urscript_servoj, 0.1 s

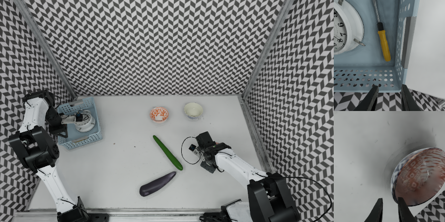R joints 20 77 41 -42 18 -35, 247 -271 56, 28 -23 -93, 75 -56 37, 24. L joints 23 123 116 -84 0 91, 376 465 126, -3 -1 -100, -93 -37 3, 31. Camera -110 -52 895, 63 0 -78, -1 -100 -1
servoj([0.3561, 1.3418, 0.7220, -0.7338, 0.3166, -0.6117]) # right
rq_move(192) # right
servoj([0.4093, 2.1466, 2.0235, -1.4643, 0.0016, 1.5930]) # left
rq_move(171) # left

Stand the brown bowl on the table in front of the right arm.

servoj([0.4211, 1.2122, 0.8348, -1.0312, 0.3441, -0.5228]) # right
rq_move(169) # left
